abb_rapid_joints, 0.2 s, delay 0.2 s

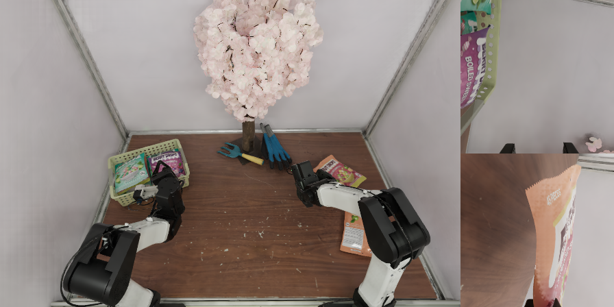R joints 21 106 59 -12 58 -41, 417 -299 91, 55 -69 -46, 35 -30 88, 10. L joints -16 87 31 51 -37 -104, 417 301 186, 92 38 -9, 1 21 98, 34. Camera -112 52 882, 64 2 -76, 0 -100 -2
T_ROB_R: MoveAbsJ [21.0,105.7,59.2,-12.2,58.1,-40.6], vmax, fine, tool0;
T_ROB_R: g_MoveTo 10.2;
T_ROB_L: MoveAbsJ [-15.7,87.4,31.4,50.5,-37.4,-104.4], vmax, fine, tool0;
T_ROB_L: g_MoveTo 33.6;

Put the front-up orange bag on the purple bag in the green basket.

T_ROB_R: MoveAbsJ [21.0,103.6,59.5,-11.2,59.0,-40.3], vmax, fine, tool0;
T_ROB_R: g_MoveTo 0.0;
T_ROB_L: MoveAbsJ [-15.7,87.4,31.4,50.8,-37.4,-104.4], vmax, fine, tool0;
